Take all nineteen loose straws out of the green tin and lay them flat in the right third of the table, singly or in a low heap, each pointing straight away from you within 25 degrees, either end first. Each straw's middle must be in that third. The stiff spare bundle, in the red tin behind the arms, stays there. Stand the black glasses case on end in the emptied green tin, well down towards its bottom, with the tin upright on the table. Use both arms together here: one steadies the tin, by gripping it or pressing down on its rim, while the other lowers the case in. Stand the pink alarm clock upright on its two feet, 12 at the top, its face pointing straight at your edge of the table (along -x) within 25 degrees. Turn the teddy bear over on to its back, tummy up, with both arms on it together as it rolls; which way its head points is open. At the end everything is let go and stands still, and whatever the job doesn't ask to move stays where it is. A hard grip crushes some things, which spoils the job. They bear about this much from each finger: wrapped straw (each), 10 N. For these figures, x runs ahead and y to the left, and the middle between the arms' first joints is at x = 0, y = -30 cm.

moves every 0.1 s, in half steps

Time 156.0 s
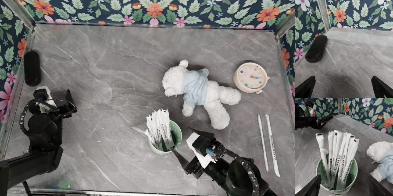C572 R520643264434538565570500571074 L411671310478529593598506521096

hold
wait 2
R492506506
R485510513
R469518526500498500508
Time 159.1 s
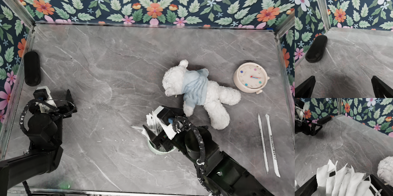C572 R501649281434539564570500572081 L411671310478529593598506521096

R500500496500500500495
R502500496500500500495
R502500494500500500495
R504500494500500500495
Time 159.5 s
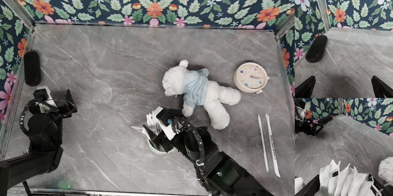C572 R501649281434539564569500572074 L411671310478529593598506521096

R504500496500500500495
R506500496500502500495
R506500498500502500495
R506500498502502500495
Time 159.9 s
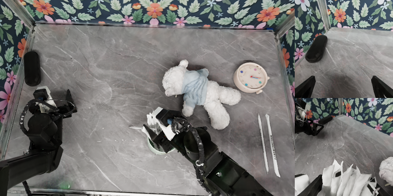C572 R501648281434539564569500572067 L411671310478529593598506521096

R508502498502502500495
R506502498500502500495
R506506498500500498495
R504508498500500498495
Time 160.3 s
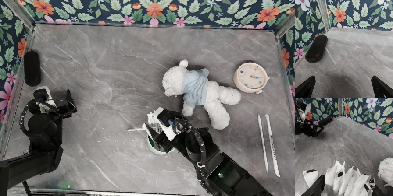C572 R501648281434538564570500572061 L411671310478529593598506521096

R504510498498500498495
R504508500498500498495
R502504500500500498495
R500502500500500498495
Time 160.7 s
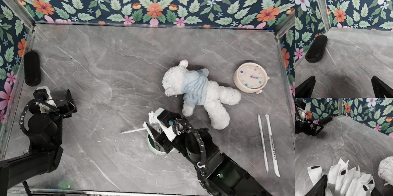C572 R501648280434539564570500572054 L411671310478529593598506521096

R500502500500500498495
R500502500500500498495
R500502500500500498495
R500502500500500498495
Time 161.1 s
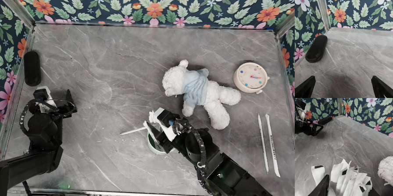C572 R501648280434539564570500572047 L411671310478529593598506521096

R500502500500500498495
R500502500500500500495
R500502500500500500495
R500502500498500500495
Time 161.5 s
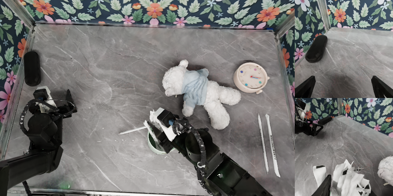C572 R501648280434539564570500572041 L411671310478529593598506521096

R500502500498500500495
R500502500498500500495
R500504500498500498495
R500504500498500498495
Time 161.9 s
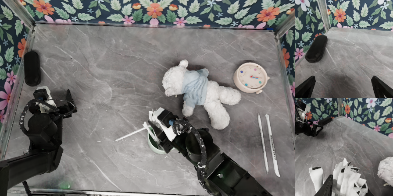C572 R501648281434538565570500572036 L411671310478529593598506521096

R500506500498500498495
R502506500498500498495
R502506498498500498495
R502508498498500498495
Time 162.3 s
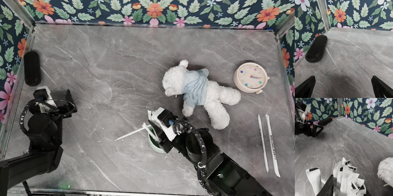C572 R501647281434537565570500572032 L411671310478529593598506521096

R502508498498500498495
R502508498498500498495
R502510498498500498508
R502510498
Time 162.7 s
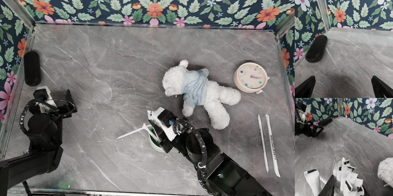C572 R501647281434537565570500572030 L411671310478529593598506521096

R502510498
R502510498
R502510498
R502510498
R502510498
R502510498
R502510498
R502510498
R502508498
R502508498
R502508498
R502508498
R502508498
R502508498498500496514
